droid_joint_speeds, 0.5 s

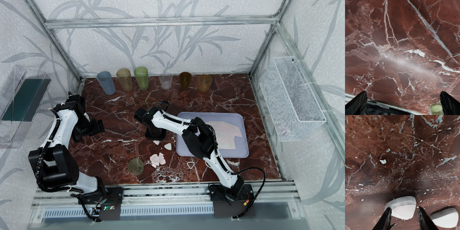R joints 52 134 109 -66 0 60, 276 46 24, -2 -1 -100, -15 -99 2, 36. L joints 11 87 69 -71 0 -15, 256 352 124, -1 0 -100, 43 -90 0, 94. Camera -132 -36 963, 51 0 -86, -2 -100 -1

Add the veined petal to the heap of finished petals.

[0.00, 0.00, -0.06, 0.06, 0.00, 0.00, 0.62, 0.00, 0.00, 0.00, 0.00, 0.00, 0.00, 0.00]
